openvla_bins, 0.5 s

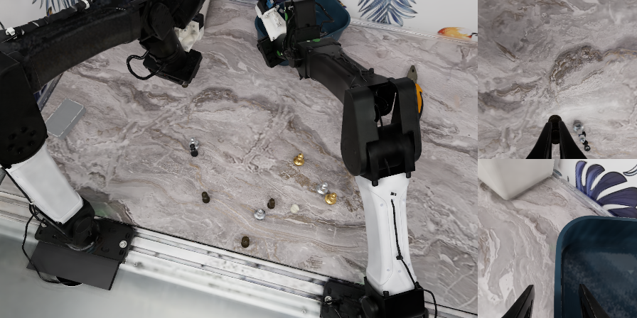R 75 -300 851, -35 -39 85, 84 -53 11, 45. L -122 -176 726, 9 21 97, 92 37 -16, 10. Camera 722, -1 -40 -92

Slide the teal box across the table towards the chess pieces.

127 127 138 128 128 129 121 128 128 128 128 128 128 0
